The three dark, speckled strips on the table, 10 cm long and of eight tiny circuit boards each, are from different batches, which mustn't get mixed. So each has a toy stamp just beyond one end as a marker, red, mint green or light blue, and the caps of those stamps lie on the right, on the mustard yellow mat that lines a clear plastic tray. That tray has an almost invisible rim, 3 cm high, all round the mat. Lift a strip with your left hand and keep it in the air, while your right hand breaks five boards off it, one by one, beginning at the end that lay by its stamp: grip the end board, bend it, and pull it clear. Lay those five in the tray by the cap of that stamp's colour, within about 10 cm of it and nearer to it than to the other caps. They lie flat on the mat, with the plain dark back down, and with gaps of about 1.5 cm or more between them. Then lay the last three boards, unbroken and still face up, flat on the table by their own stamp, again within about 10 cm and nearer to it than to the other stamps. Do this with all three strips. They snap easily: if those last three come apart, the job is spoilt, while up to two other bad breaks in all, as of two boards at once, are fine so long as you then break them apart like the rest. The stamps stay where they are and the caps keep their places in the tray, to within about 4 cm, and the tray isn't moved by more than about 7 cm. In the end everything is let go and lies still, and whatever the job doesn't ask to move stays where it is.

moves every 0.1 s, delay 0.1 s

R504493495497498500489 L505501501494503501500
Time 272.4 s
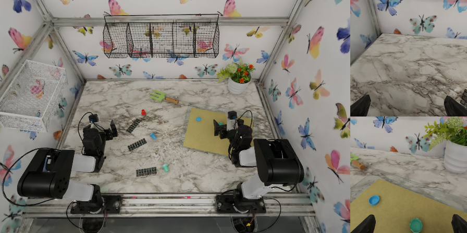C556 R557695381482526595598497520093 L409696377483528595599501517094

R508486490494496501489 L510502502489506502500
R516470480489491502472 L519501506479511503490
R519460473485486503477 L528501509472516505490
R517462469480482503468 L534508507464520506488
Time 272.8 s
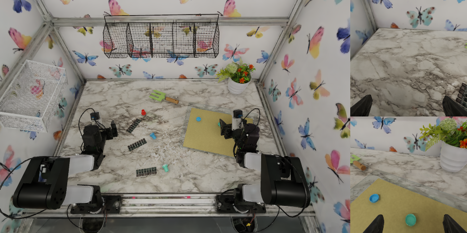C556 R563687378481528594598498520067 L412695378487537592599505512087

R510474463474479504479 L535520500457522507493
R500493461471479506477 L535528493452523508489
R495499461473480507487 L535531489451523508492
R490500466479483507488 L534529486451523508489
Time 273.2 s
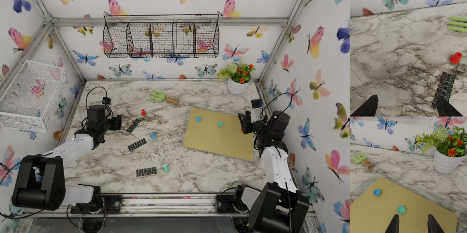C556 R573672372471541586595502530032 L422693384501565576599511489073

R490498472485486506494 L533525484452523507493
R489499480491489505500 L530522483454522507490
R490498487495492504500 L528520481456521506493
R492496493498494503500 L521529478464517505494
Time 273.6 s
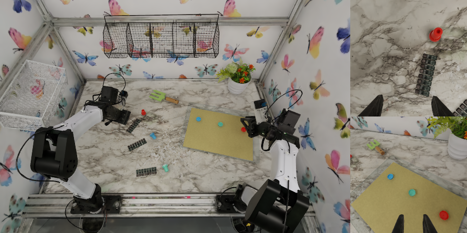C556 R572672365461552576591512539023 L433698386508590543593509464060

R495493497500496502500 L514537476472513504500
R497490499502497501500 L506536476481508503500
R497490500503497501500 L503527484488505501500
R498491500503498501500 L502514491494503500500
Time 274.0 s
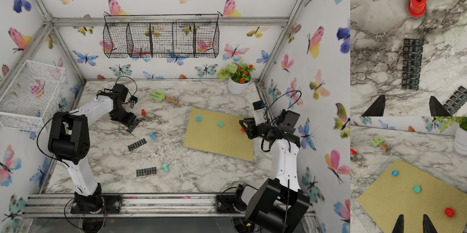C556 R571673363458554573590514541023 L437707382507598518588503452057

R499494500 L502508493496502500500
R499497500 L502507494496501500500
R500498500 L502506495497501499500
L502506495497501499500
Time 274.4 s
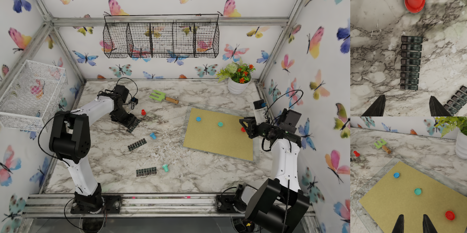C556 R570671363457552574589515542023 L437709381507598516587502451057

L502506495497501500500
L502506496497501500500
L501504497
L501503497
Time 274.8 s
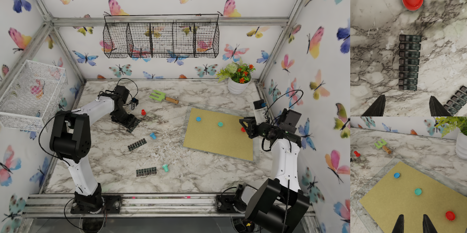C556 R570671363456552574589515543023 L437710381507599515587501451057

L500500498
hold
hold
hold
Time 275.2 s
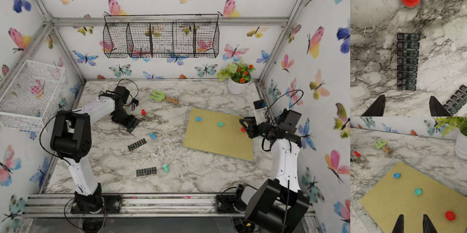C556 R570671363457552574589514543023 L437710380507599514587500450057

hold
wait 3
L501504504
L502510507502501499500
L503515510502502499500
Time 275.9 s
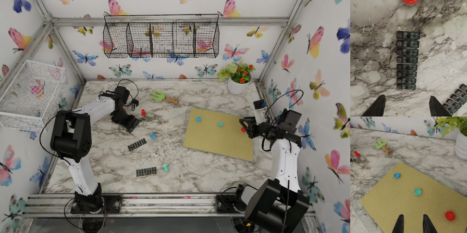C556 R570671363457552574589514543023 L437711380507599513587500450057

L503518512503502499500
L502517509503502500500
L501516506
L501513504
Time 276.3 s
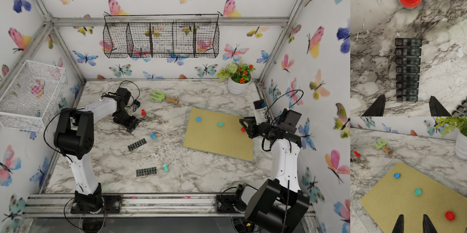C556 R570671363457552574589514543023 L438715382508599513586500448057

L501511504
L500509504
L500508503
L500506502
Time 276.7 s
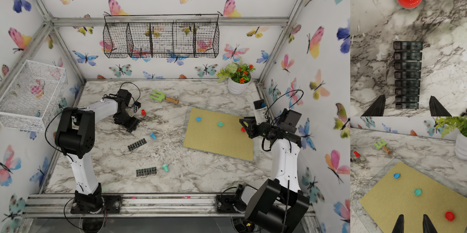C556 R570671364457551574589514543023 L438718382508599514585500448057

L499506501
L499505501
L499505501
L499505500
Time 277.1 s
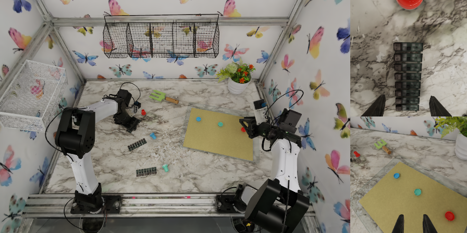C556 R570671364457551574589514543023 L438718382508599515585501448057

L499504500
L499503501
hold
hold
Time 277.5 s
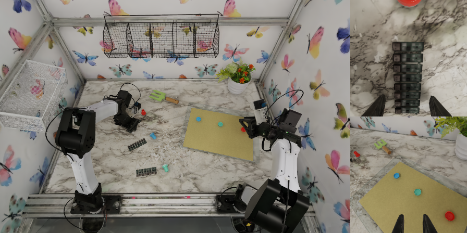C556 R570671364457551574589514543023 L438719382508599515585501448057

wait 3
L499500500
L499501499499500500500
L499502499
L499503499
L500504498498500500500
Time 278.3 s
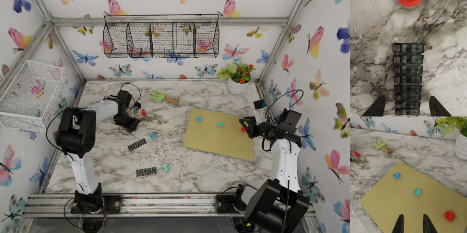C556 R570671364457552574589514542023 L438720382508599515585501448057

L500504498
L500503499
hold
hold
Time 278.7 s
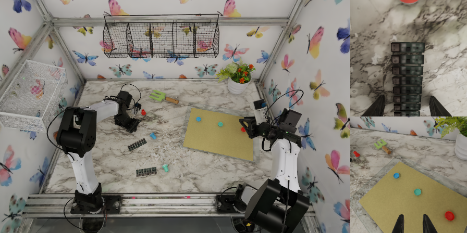C556 R570671364457552574589514542023 L438721382508599514585500448057

hold
L500500499499500500464
L500500499499499500464
L500500499499499500481
L500500499499499500490
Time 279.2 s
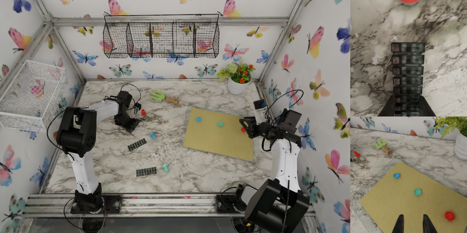C556 R570671364457552574589514542023 L438721382508599514585501448031

L500500499499500500490
L500500499499500500490
L501488498500501498490
L504476497501502497490
L510451495502504493490
L516427495506506490490
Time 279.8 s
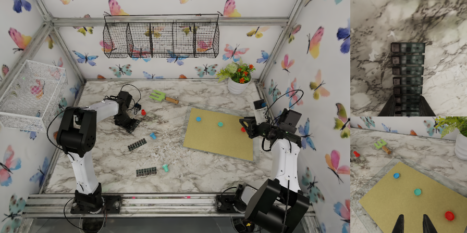C556 R570671364457552574589514542023 L438720381508599511585499447031

L533412496510509485490
L548410494512511481490
L569434490510513479490
L582457487508515478490
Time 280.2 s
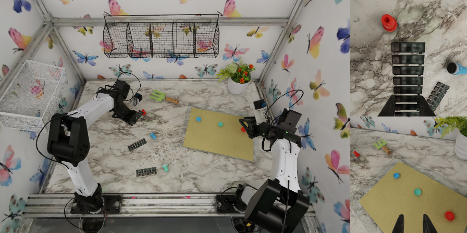C556 R570671364457552574589514542023 L447698381521596519580494441031

L589475488507514478490
L591478495510511476490
L592479501512510475490
L592481503511509475490
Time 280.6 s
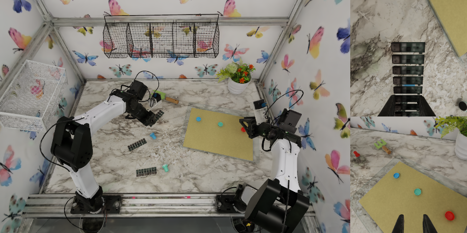C556 R570671363457552574589514542023 L473692375541590518567484428031

L593485503510509475490
L594485504510510475490
L596478506512510473490
L598470508514510471490
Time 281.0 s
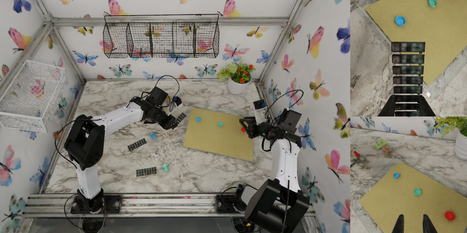C556 R570671363457552574589514542023 L500695371558580516555476420031

L598465508515510470490
L598464507514511470490
L593469505513510473490
L586475504512509475490
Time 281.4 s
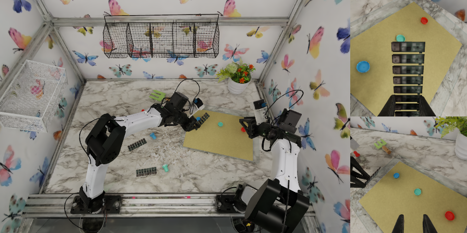C556 R570671363457552574589514542023 L529694371574565514540473412031

L568485503510506480490
L553492503507504484490
L536492504506502487490
L526488505505501489490
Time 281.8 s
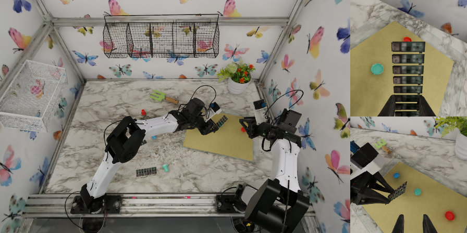C556 R570671363457552574589514542023 L549698369582556511530473409031

L517481506505500490490
L513476507506500491490
R496504504497501502507 L511474506506500491490
R493508508495503505507 L510476506506500492490
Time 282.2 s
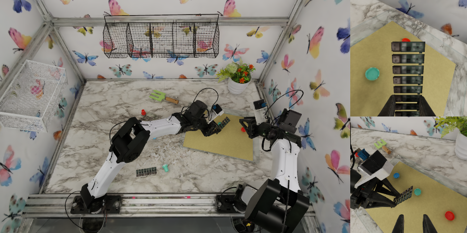C556 R570671364457552574590514542024 L551701369583554511530472409031

R488521513489508511521 L509477506505500492490
R484533517483511517517 L508478506505500492490
R484532521482515520523 L508479506505500493490
R488522524484517520515 L506484503504500495490
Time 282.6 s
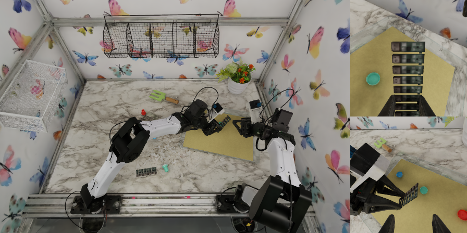C556 R566678366455555570589528535049 L553698370585551512529474408031

R490513527491515515512 L504489502502500497490
R491511529495512511500 L501494501
R497497524500509508500 L500497500
R504481520505507506500
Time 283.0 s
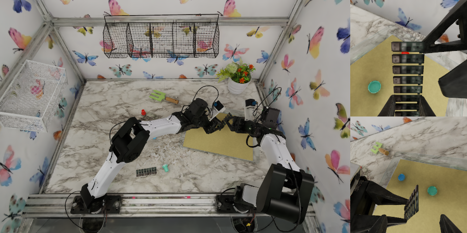C556 R562684372455557569587545520064 L554695371587547514528475407031

R506477514506505503500
R503480511506502501500
R502482510505501500500
R502483509505501500500
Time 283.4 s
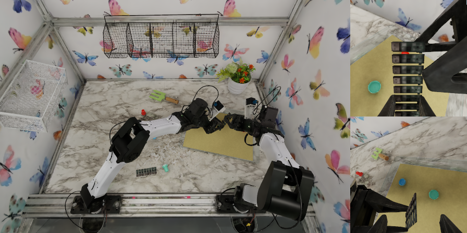C556 R562684374456556571586548516064 L554695371587547514528475407031

R502483509505500499500
R502484508505500499500
R502486507505500499500
R501492504503500500500
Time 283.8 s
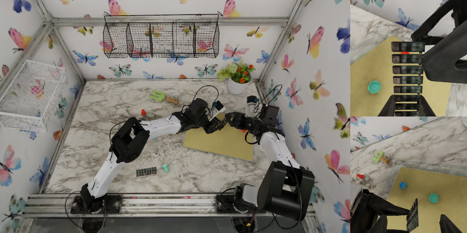C556 R563681376456554572586547517064 L554695371587547514528475407031

R500497501
hold
hold
R502502501495505508468
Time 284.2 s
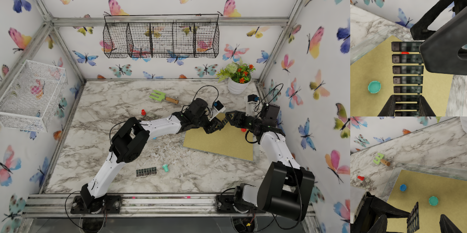C556 R563680377457553573587547517064 L554695371587547514528475407031

R505504501489510516468
R504504501490509515477
R502506500492505511493
R498508499494502506500
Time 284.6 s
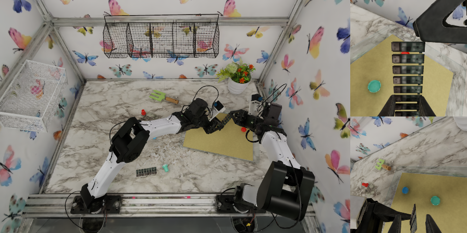C556 R565678377457552574582556508028 L554696371587548513528475408031

R498509498495500504500
R498508498496500503500
R498508498496499502500
R499507498497499501488
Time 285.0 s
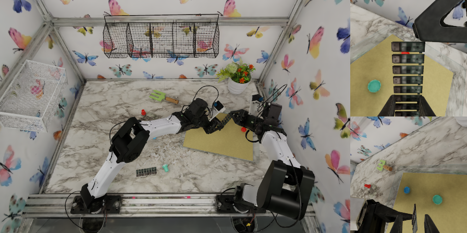C556 R564679377457552574581559506027 L554696371587548513528474408031

R499505498498499501488
R499503499499500500493
hold
hold
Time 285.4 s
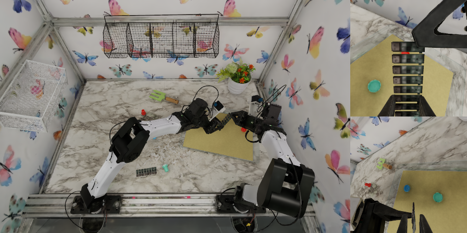C556 R564680377456553572580560505015 L554696371587548513528474408031

hold
R500501500500500500486
R500501500500500500486
hold
hold
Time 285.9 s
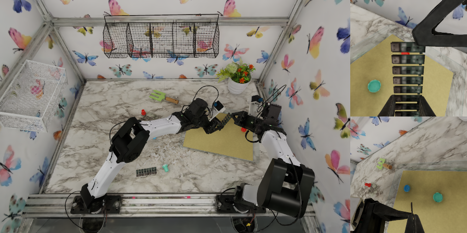C556 R564680377456553572580560505001 L554696371587548513528474408031

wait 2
R500501500494507509500
R500501500488513519500
R500501500482519527500
R500501500479523533500
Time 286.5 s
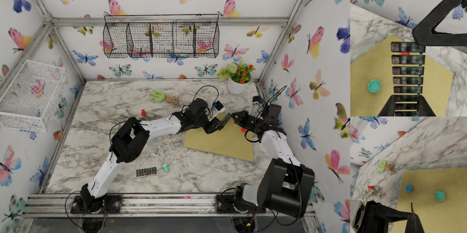C556 R564680377456553572574567497001 L554696371587548513528474408031

R505492507488521526500
R509483515498518518500 L500499501
R522489518503516511500 L500497503
R535496520505515507500 L501497501
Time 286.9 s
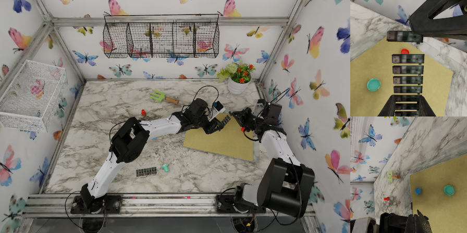C556 R566679379457550575554581477001 L553696370586549513528474408031

R548520513497519508500 L501497501
R553540504488522510500 L501497500
R552553497482523511500
R551560493478524512500
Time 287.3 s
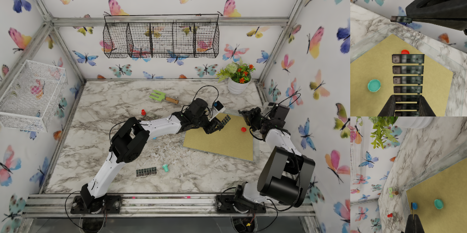C556 R580685383468551580541583463001 L554695371587548513528474408031

R546559492479522511500
R542555492481520509500
R531544495487515506500 L499502500
R523535499492511503500 L499502500
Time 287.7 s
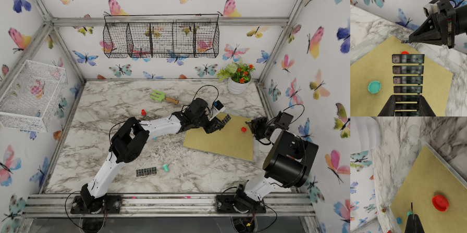C556 R593705379477565572519576438001 L554695371587547514528475408031

R515523502497507500500 L499503500
R510515504500504498500 L500502499
R508508502501503497500 L500502499
R506505500500502498500 L500502499
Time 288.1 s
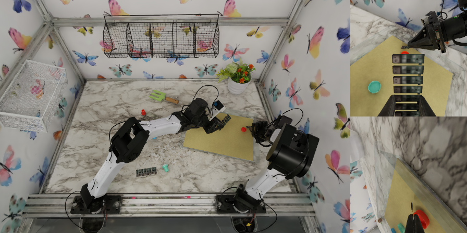C556 R597713379479568570514573433001 L554695371587547514528475408031

R504505498 L499502500
R503506497 L499502500
R503506497 L500502499
R503506497 L500502499
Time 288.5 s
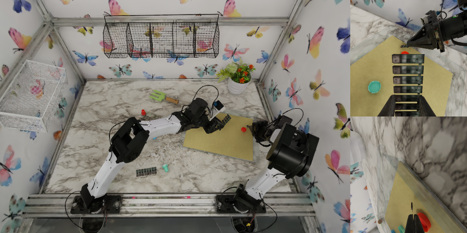C556 R597713380480568571514574434001 L554695371587547514528475408031

R502505497 L500502499
R501504497 L499502500
R500503498 L500502500
R500502499 L500502500
